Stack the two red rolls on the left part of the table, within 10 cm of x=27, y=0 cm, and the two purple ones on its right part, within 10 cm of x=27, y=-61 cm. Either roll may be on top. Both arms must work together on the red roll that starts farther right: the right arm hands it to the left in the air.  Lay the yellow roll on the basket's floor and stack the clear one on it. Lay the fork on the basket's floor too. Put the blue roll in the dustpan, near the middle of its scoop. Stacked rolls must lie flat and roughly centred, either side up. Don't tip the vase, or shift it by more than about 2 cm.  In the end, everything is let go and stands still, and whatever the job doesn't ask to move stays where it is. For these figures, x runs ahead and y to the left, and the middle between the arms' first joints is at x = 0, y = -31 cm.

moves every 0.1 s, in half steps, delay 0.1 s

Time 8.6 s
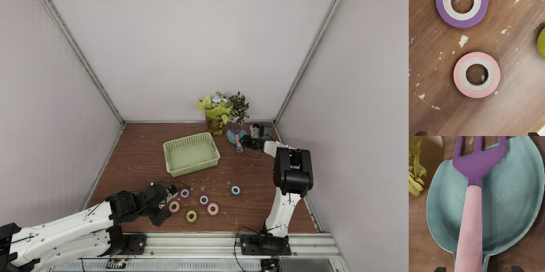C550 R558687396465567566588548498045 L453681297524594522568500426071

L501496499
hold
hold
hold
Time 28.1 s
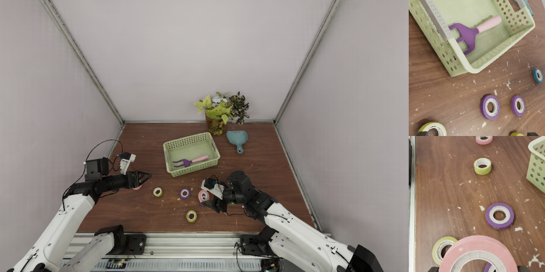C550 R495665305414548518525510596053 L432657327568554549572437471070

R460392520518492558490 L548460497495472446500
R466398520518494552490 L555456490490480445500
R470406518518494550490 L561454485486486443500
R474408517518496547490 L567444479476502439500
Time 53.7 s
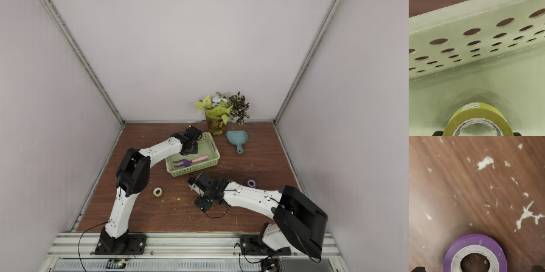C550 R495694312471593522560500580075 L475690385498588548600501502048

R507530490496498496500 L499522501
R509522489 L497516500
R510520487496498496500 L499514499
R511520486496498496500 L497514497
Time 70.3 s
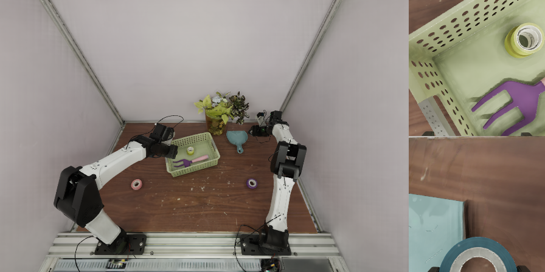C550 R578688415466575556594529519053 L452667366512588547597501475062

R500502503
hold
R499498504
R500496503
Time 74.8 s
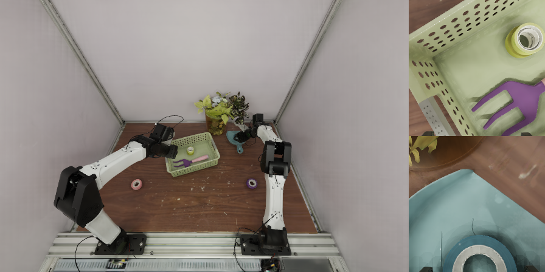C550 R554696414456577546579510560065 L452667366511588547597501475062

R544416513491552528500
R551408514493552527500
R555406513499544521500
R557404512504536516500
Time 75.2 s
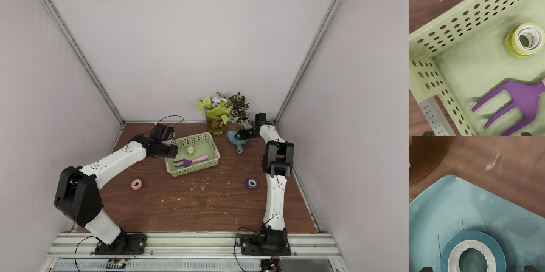C550 R559694414457576548589525539065 L452667366511588547597501475062

R565400512513526507500
R572398510517520503500
R590406506517520500500
R605416500516522499500
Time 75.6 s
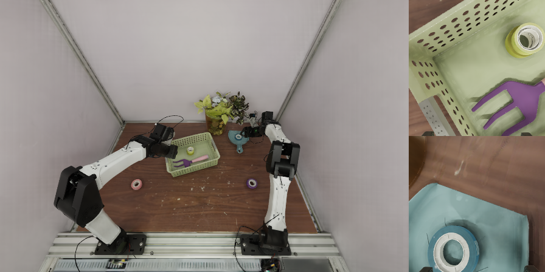C550 R567689415461575553592529527065 L452667366511588547597501475062

R612426496514524497500
R612430493513524499500
R591432495513520499500
R568434497513514496500
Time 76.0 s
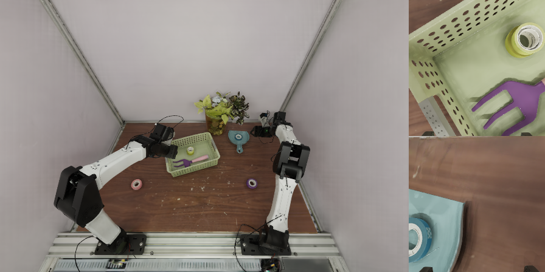C550 R584687413467575558594529517065 L452667366511588547597501475062

R541434502513508496500
R517434506513504496500
R508434509513502496500
R508434509513502496500
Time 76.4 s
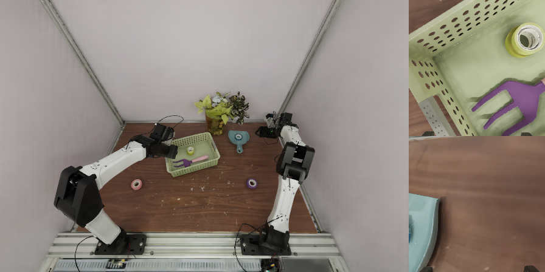C550 R590687412469575559595529512065 L452667366511588547597501475062

R508434509513502496500
R508434509513502496500
R508438509513502496500
R508450509511502497500
R507474504507502499500
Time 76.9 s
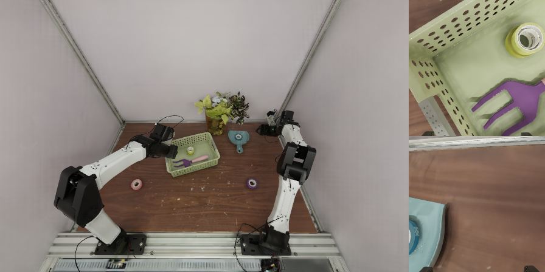C550 R590682412470573561595528513065 L452667366511588547597501475062

R506498503
R503514500
R501516499
R500516500
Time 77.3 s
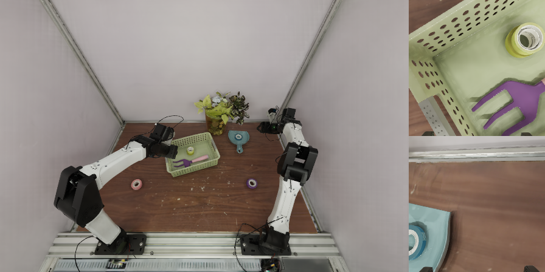C550 R590677413471571564596526514065 L452667366511588547597501475062

R500516500
R499518499
R500518497
R499518496
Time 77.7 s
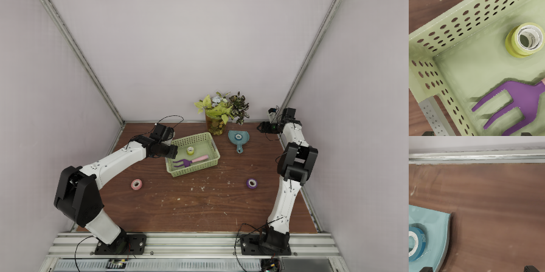C550 R590677414472571565596526514065 L452667366511588547597501475062

R499518496
R499516496
R499512499
R499512499
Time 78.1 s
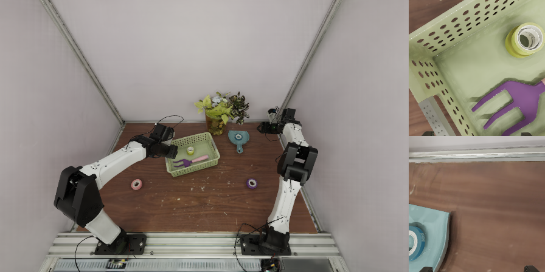C550 R590677414471571565596526514065 L452667366511588547597501475062

R499510499
R499510499
R499510499
R499510499
R499506499
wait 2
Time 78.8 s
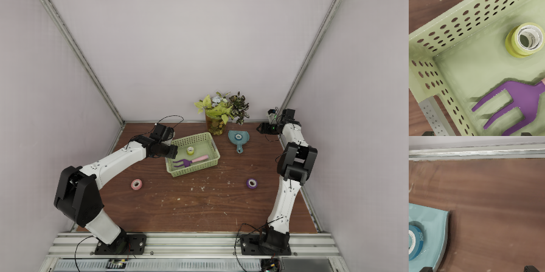C550 R590679413471571564596526514065 L452667366511588547597501475062

hold
hold
hold
hold
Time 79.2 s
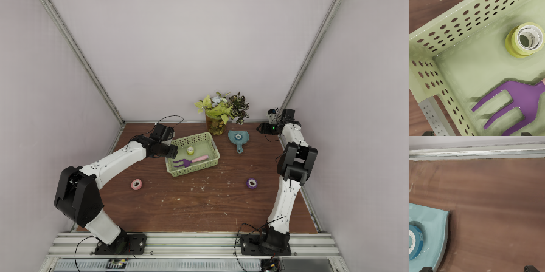C550 R590679413471571564596526514065 L452667366511588547597501475062

hold
hold
hold
hold
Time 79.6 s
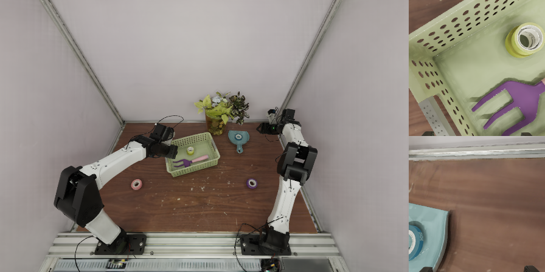C550 R590679413471571564596526514065 L452667366511588547597501475062

hold
hold
hold
hold
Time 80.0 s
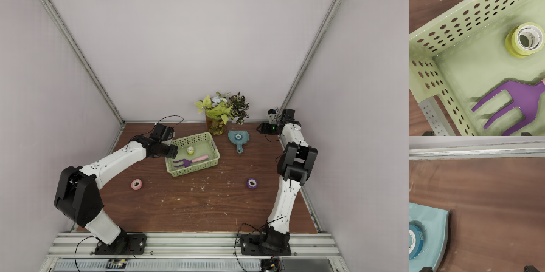C550 R590679413471571564595526513065 L452667366511588547597501475062

done
